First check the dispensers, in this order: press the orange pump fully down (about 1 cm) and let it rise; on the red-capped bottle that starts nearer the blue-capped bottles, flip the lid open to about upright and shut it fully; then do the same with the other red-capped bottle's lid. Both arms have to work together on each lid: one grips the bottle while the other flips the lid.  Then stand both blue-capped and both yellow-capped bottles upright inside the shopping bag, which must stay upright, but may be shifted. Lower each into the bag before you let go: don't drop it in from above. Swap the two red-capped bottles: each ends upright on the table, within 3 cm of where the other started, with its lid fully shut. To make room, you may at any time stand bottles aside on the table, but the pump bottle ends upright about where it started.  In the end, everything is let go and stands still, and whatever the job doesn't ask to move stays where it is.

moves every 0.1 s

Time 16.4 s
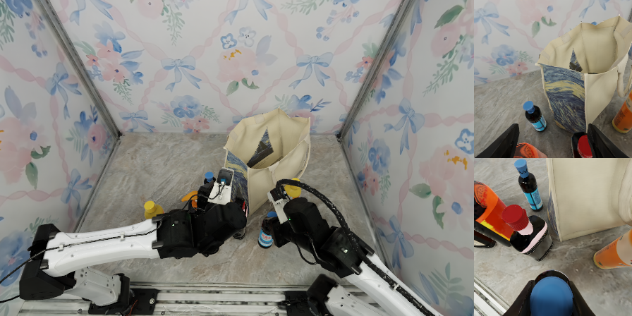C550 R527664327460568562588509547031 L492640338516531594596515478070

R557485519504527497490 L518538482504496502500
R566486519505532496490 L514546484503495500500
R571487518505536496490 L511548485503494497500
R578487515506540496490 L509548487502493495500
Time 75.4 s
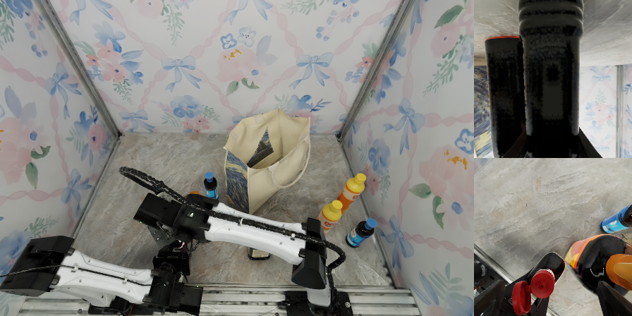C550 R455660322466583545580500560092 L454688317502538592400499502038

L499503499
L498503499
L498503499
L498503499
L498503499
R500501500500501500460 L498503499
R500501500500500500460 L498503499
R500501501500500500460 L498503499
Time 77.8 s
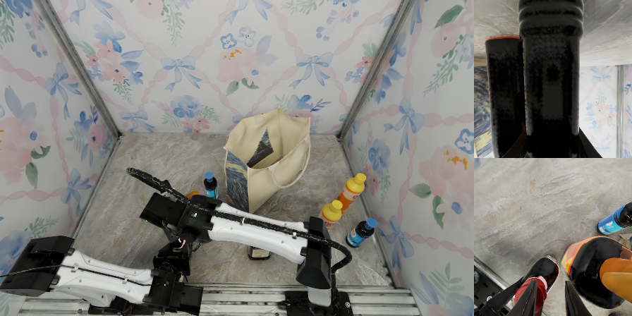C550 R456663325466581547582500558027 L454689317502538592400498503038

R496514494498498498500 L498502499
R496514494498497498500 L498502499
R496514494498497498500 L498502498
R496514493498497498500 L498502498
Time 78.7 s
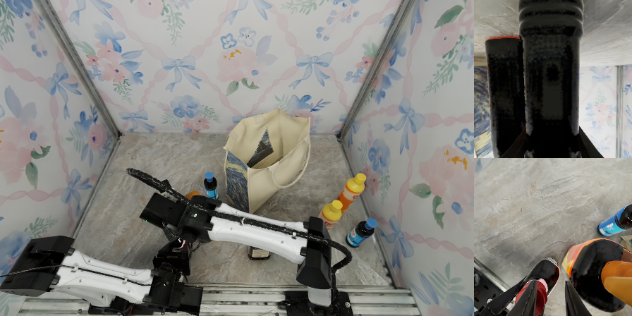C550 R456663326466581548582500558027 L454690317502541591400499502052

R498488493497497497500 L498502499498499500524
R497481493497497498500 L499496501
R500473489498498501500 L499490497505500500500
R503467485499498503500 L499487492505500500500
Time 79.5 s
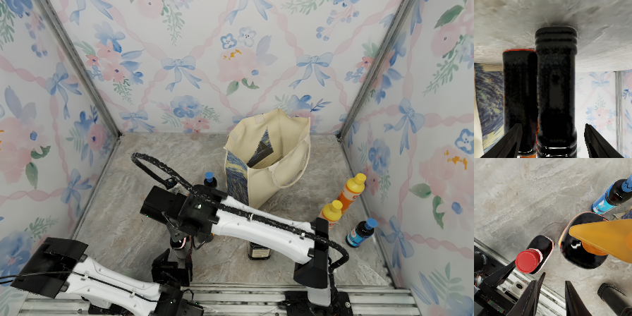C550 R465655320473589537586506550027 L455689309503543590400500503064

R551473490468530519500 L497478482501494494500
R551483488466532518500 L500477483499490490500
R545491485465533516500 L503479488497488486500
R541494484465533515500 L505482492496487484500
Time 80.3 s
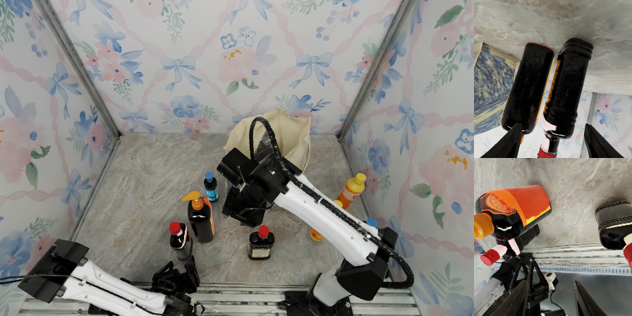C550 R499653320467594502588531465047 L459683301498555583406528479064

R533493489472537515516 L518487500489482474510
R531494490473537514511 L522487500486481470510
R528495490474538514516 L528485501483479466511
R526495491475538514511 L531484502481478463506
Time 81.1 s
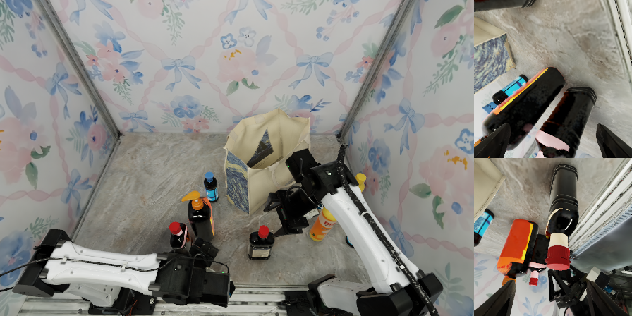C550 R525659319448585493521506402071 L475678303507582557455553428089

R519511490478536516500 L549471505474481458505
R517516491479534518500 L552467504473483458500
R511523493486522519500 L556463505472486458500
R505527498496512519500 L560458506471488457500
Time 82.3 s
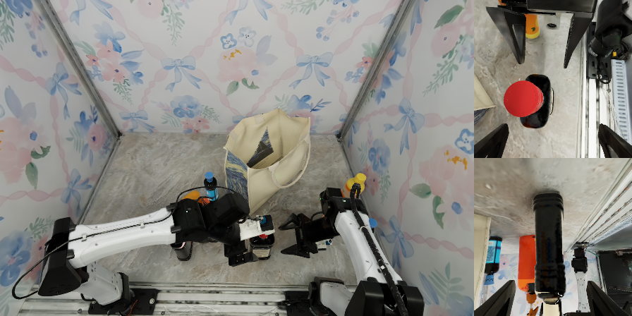C550 R534682316426568499498496400071 L513670309563578505509499400092

R495491501504499505500 L516482504502500490500
R495491501504499505500 L513482505502500492500
R496492501503499504500 L511484504502499493500
R497494501502500503500 L510485504502499493500
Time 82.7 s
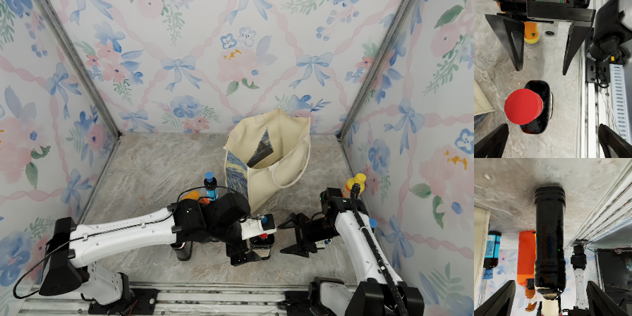C550 R533681316424565500499498400071 L515669310565576505509499400092

R498496500 L509486504502499494500
R499497500 L507488504502499495500
L504490503502500497500
L502494502
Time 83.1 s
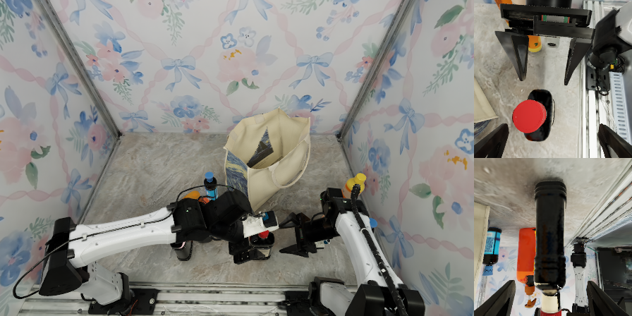C550 R533680316423564501499500400071 L517666310568573506509499400092

L500498501
hold
hold
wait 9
R490509501
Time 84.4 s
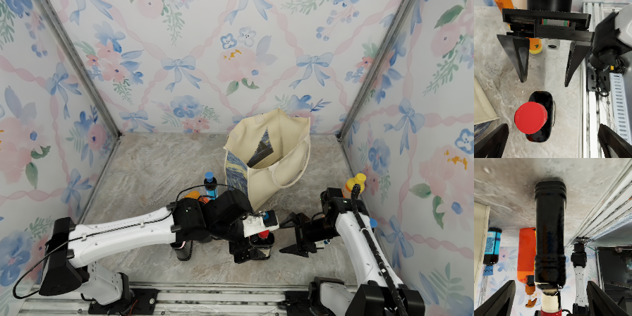C550 R533680316423564501498499400071 L517665311569572506509500400092

R480517501
R472525501
R470528504
R477522510502504500500
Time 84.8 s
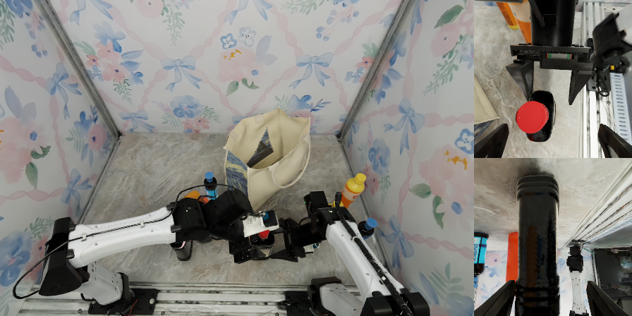C550 R524686313423564496502497400071 L517665311569572506509500400092

R484516513503505500500
R492510512503505500500
R496507509503503500500
R498505507503502500460
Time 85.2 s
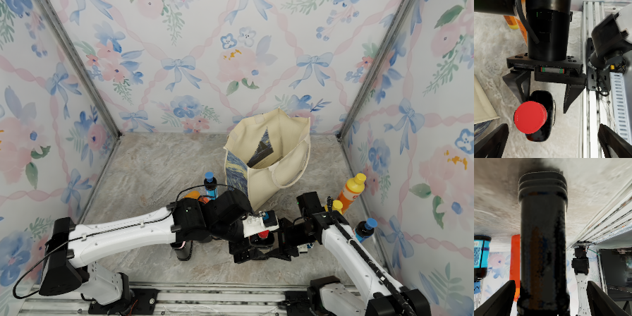C550 R521688315423564499499497400062 L517665311569572506509500400092

R499505504503501500460
R499506502502500499460
R499506500502499499462
R500506500502499499465
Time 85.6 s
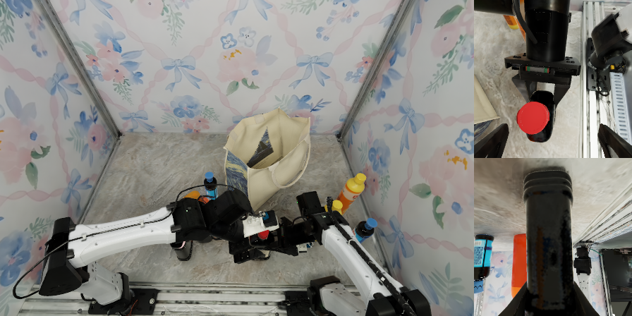C550 R521688316423564500497497400036 L517665311569572506509500400092

R500505500502499499465
R501508500502499499465
R501510500
R501510500
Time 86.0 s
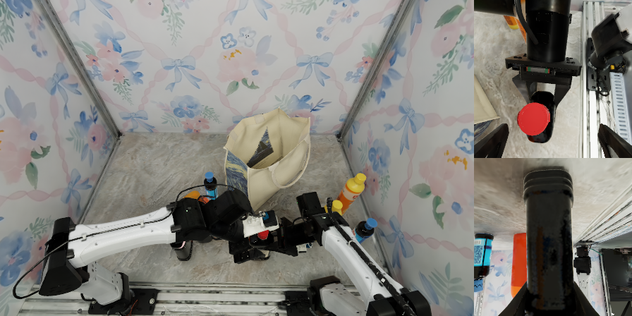C550 R521688316422563501498498400036 L517665311569572506509500400092

R501510500
R502510500
R502510500
R502509500
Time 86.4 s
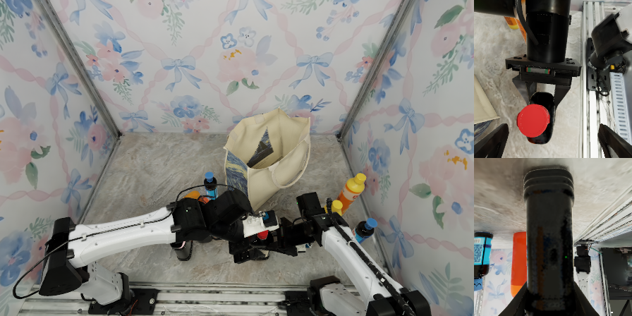C550 R520688316422562501498498400036 L517665311569572506509500400092

R502509500
R502510500
R502509500
R503510500 L508510500
R503509500 L515520500
R503509499500499497490 L517522500
R503510499500499497490 L517523500
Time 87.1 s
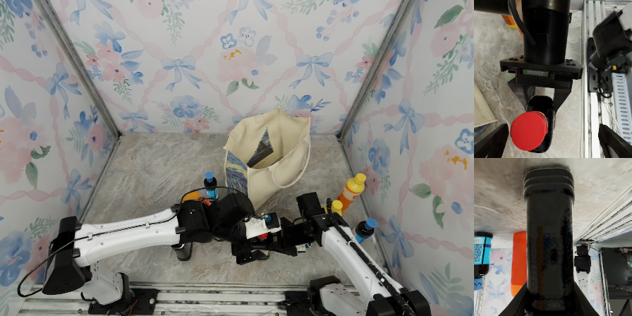C550 R520688316421562501498499400036 L519669310568573506509501400092

R503509499500499497490 L512515501499499500460
R503509499500500497490 L509508502500499499460
R503509500500499497490 L507505501499499499477
R503510501499501497490 L508506491497503499500
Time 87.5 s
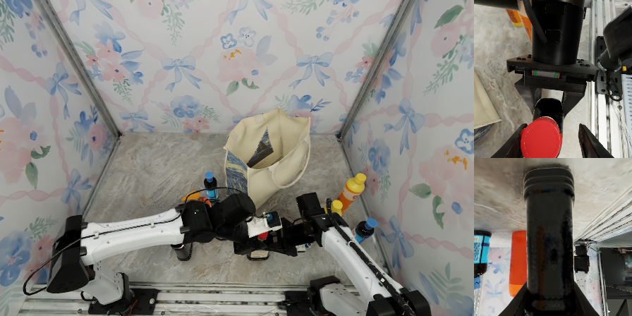C550 R520688316421562500499500400036 L519670313568573511512503401052

R503510501499501497490 L508506491497503499500
R503509501500501497490 L508506490497503499500
R503509501499501497490 L508506491497503499500
R504510501499501496490 L506500490497503499500
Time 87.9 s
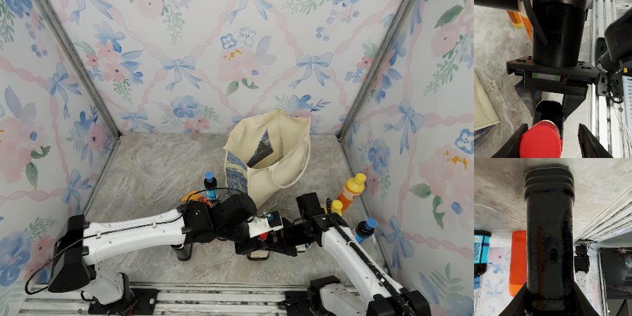C550 R520688316421561500499500400036 L520671313568572511513503401052

R504510501499501496490 L504492489497503500500
R504509501499501496490 L502485489497503500500
R504509501499501496490 L501478488498503500500
R504510501499501496490 L501472488498504499500
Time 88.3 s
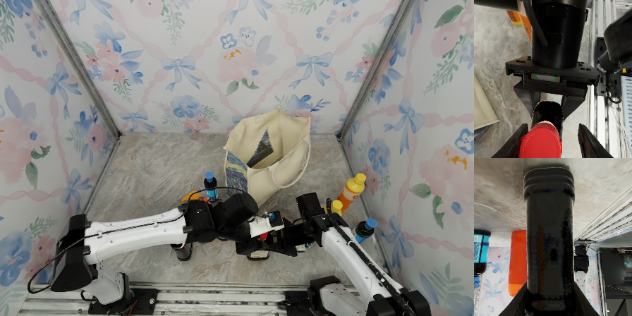C550 R520688316421561500500500400036 L521669313567573510513502401052

R504510501499501496490 L501467487499504498500
R504510501499502496490 L500473488499503498500
R504510501499502496490 L499482490499503499500
R504510502498502496490 L499485492499503499500
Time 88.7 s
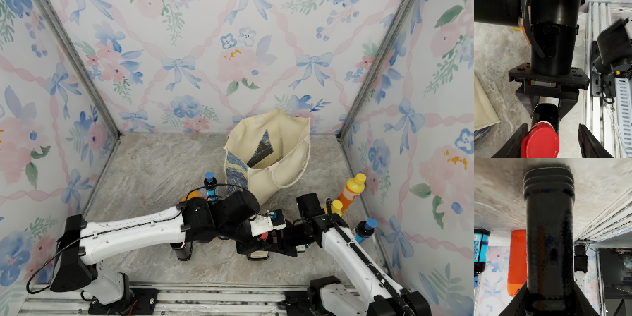C550 R520688315421561500500501400036 L521666312567573509512502401051

R504510502498502496490 L499485493499502498500
R504510502498502496490 L500486493499502498500
R504509502499502496490 L500486493499502498500
R504509502498502496490 L500487493
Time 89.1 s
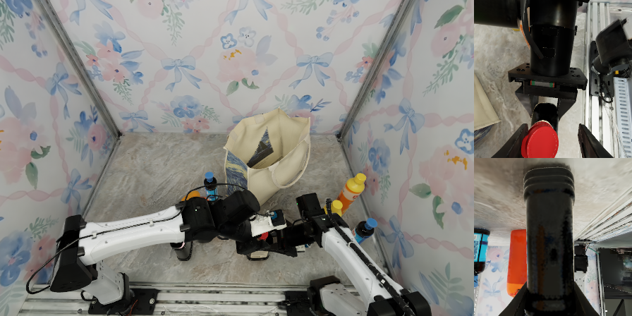C550 R520688315421561500500501400036 L521664311568573509511502401051

R504509502498502496490 L500488494
R504509502498502496490 L498493497
R504509502499502496490 L495499504
R504509502499502496490 L495501508501497501500
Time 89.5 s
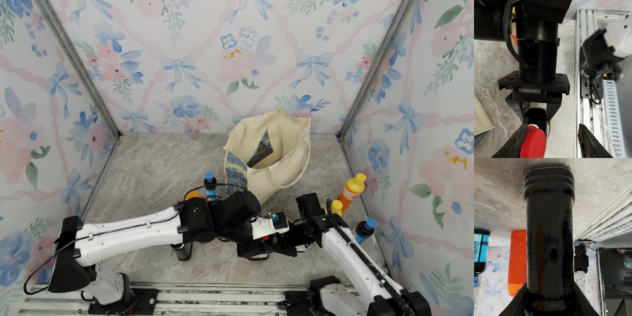C550 R520688316421561500500501400036 L522662307570572504507499400051

R504508502499502496490 L495502509501497502500
R504508502499501496490 L495502508501497502500
R504508501500501496490 L496502507501497501500
R504508501500501496490 L498500507
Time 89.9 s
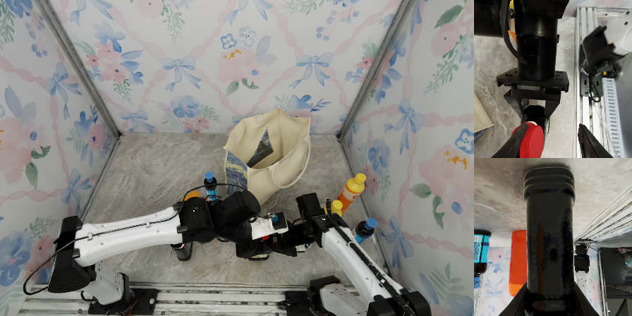C550 R520688316421561501499500400036 L522662307569572504507499400051

R504507501500501496490 L499500507
R504508501500501496490 L500501506
R504508501500500496490 L500502505
R504508501500500496490 L501502504
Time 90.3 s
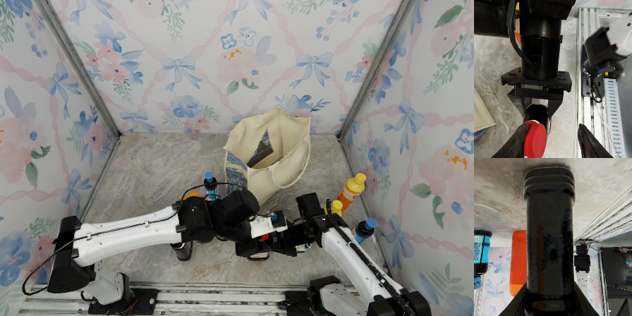C550 R520688316421561501498499400036 L521662308569572505508499400051

R504508500500500496490 L501502503
R504507500501500496490 L501502502
R504507500501500496490 L501502501
R504507500500500496490
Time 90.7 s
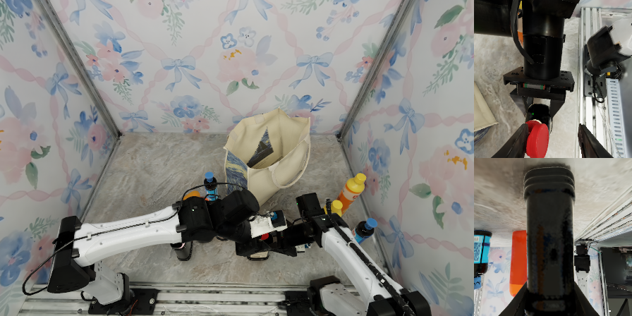C550 R520688316421561501498499400036 L521662309569572506509500400051

R504508500500500496490
R504508500500500496490
R504507500501500496490
R504507500500500496490
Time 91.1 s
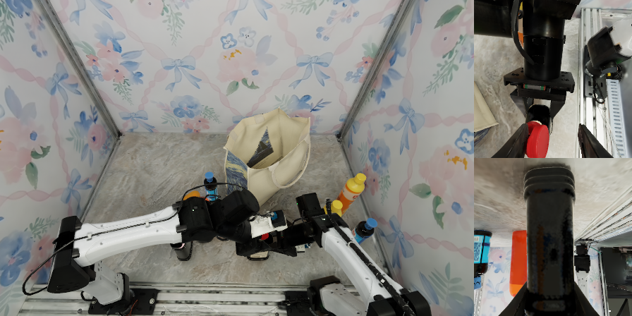C550 R520688316421561501498499400036 L521662309569572507509500400051

R504508500500500496490
R504508500500500496490 L500501500500501501468
R504507500501500496490 L500500500500501501468
R504507500501500496490 L500500499500501501483
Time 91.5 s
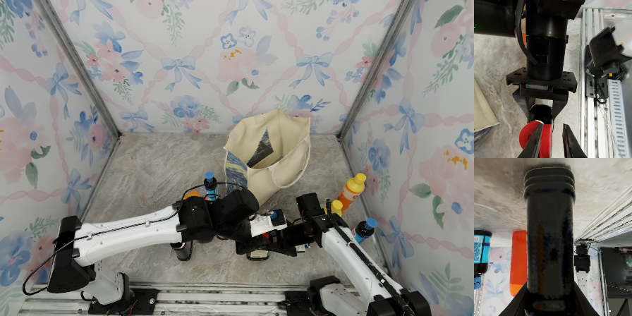C550 R520688316421561501498499400036 L521662310569572507510500401020

R504507500500500496490 L501500497
R504508500500500496490 L501500497
R504508500500500496490 L500500498
R504507500500500496490 L500500500500501501540
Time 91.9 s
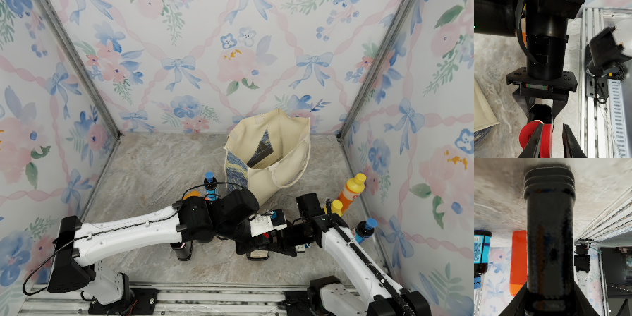C550 R520688316421561501498499400036 L521662310569572507510500401029

R504507500500500496490 L500500502500501500540
R504507500501500496490 L500498508500501500540
R504507500501500496490 L499497513500501500534
R504507500500500496490 L498496521500501500524
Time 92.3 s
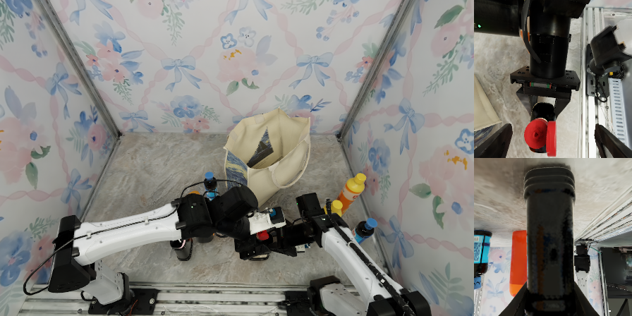C550 R520688316421561501498499400036 L520661312569572507510500401088

R504508500500500496490 L498497524500501500508
R504508500500500496490 L499500520
R504507500500500496490 L499502515
R504507500500500496490 L501502507
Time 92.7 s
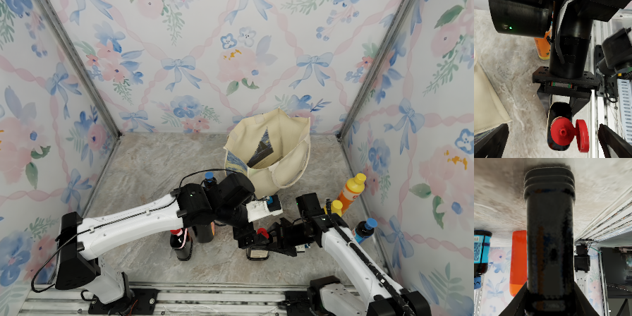C550 R520688316421561501498499400036 L519660319568572508511500401092

R504507500501500496490 L502502503
R504507500501500496490 L502501501
R504507500500500496490 L502501501
R504508500500500496490 L502501501
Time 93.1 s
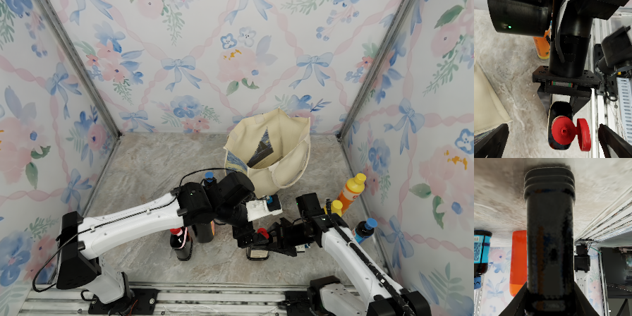C550 R520688316421561501498499400036 L519660319568573507510500400092

R504508500500500496490 L503501502
R504507500501500496490 L502501502
R504507500500500496490 L501501501
R504508500500500496490
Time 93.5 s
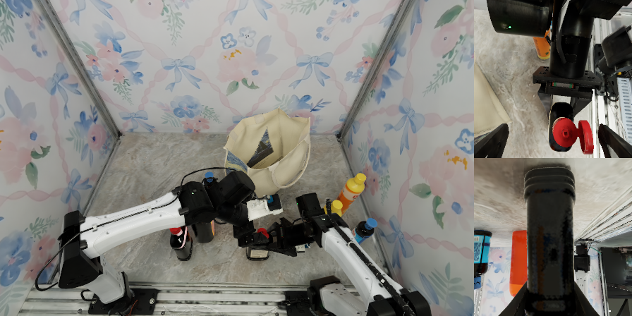C550 R520688316421561501498499400036 L519661319568573506509500400092

R504508500500500496490
R504507500501500496490
R504507500501500496490 L501499500500500499460
R504507500500500496490 L501500500500500499460
R504508500500500496490 L501500500500500499460
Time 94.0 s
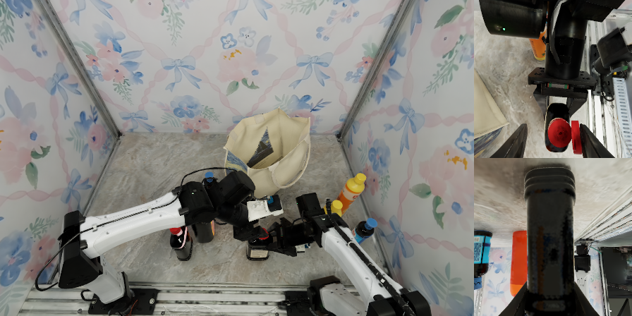C550 R520688316421561501498499400036 L520660318569572503507498400049

R504508500500500496490 L500500503501498500473
R504507500501499496490 L499501505502498500483
R504508499501499496490 L499501506502497501495
R504507499501499496490 L499501505502497501500
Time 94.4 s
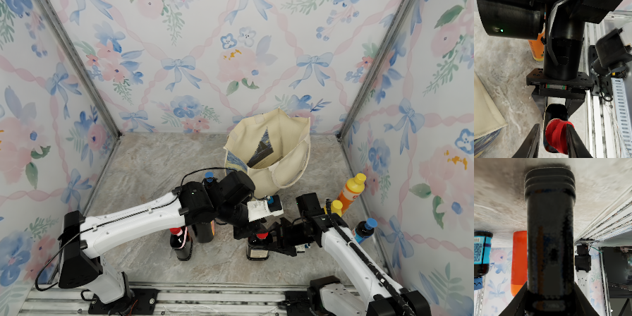C550 R520688316421561501497498400036 L520660318569572503507498400027

R504507499501499496490 L499501505
R504507499501499496490 L499501503
R504507499501499496490 L499501504
R504507499501499496490 L499502505
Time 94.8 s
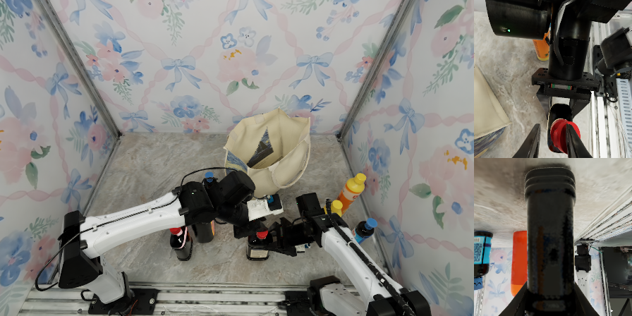C550 R520688316421561501497498400036 L520660319569572506509500400027

R504508499501499496490 L499506504
R504508499501499496490 L499510504
R504508499501499496490 L500515500
R504508499501499496490 L500519496
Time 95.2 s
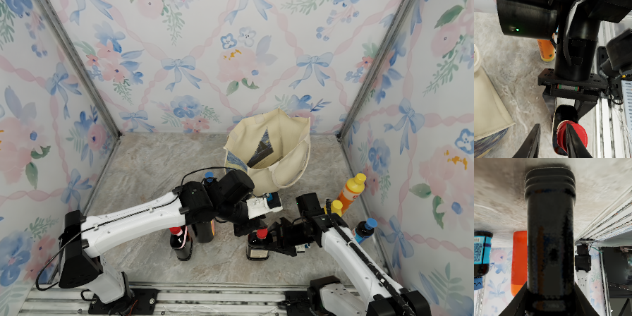C550 R520688316421561501498499400036 L520661321570571509511501401027

R504508499501499496490 L499519494498502501500
R504508499501499496490 L498518492498503501500
R504507499501499496490 L497515491497503502500
R504507499501499496490 L494515490496503504500
